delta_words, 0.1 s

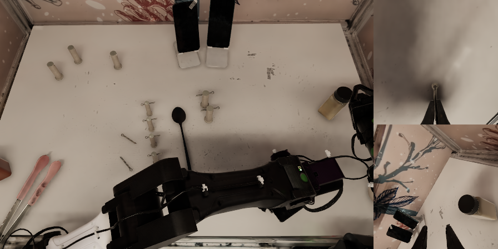R 384 508 329, 14 30 94, 49 81 -33, 25. L 212 684 134, 17 98 9, 53 -1 -85, 3. Camera 700, -1 90 44, 100 1 0

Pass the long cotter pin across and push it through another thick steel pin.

R left 10 down 2 near 3 ccw 2 open 1 L left 32 up 54 away 32 tipaway 1 cw 14 tipright 5 close 3
